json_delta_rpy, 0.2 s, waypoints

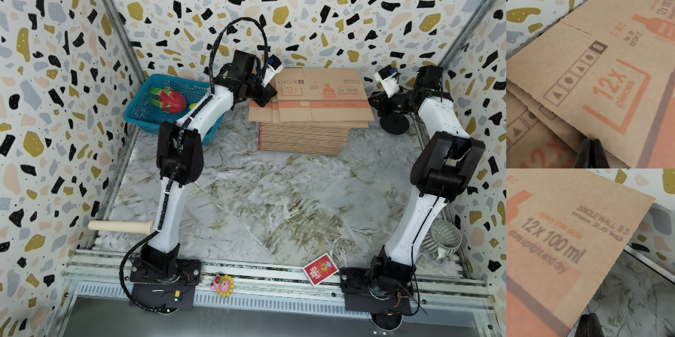R 563 -327 173, 61 53 -58, 65 -76 -1, 0. L 559 9 195, 50 -65 -57, -78 -63 4, 0. Camera -146 49 859, 52 2 -86, 5 -100 1

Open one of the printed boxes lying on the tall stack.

{"left": {"position": {"x": -0.7, "y": -0.3, "z": 1.4}, "rotation": {"roll": 0.1, "pitch": 0.1, "yaw": -0.2}}}
